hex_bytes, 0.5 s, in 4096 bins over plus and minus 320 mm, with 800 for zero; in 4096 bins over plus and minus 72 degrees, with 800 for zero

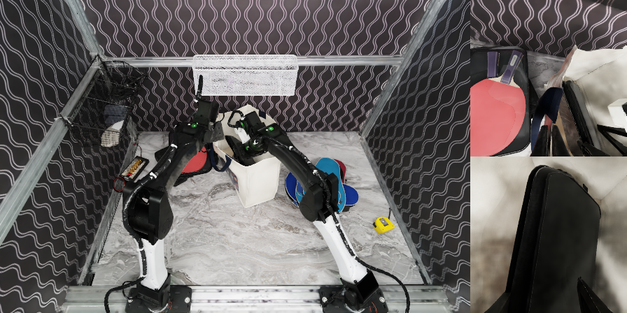R 25 757 635, -34 86 39, 87 14 46, 58. L -90 648 647, 6 70 71, 98 -18 10, 6. Camera 892, 0 77 63, 100 0 0

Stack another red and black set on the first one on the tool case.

80887D7D77CC82E7FEA367FE8047FE800800800FFF
